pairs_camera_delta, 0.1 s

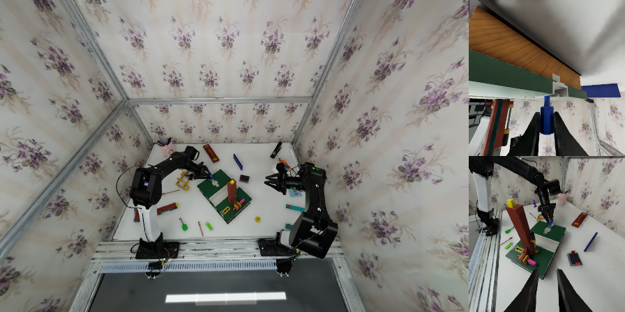R 162 119 725, -88 -2 47, 35 -68 64, 22. L -154 127 928, 71 48 51, 3 -75 66, 16. Camera 883, 0 -65 -76

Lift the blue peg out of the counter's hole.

R: position x=+0 y=+0 z=+0 rotation rx=+0.0 ry=+0.0 rz=+0.0 grip=-1 | L: position x=+2 y=-22 z=-26 rotation rx=+1.9 ry=+1.1 rz=+0.4 grip=-16
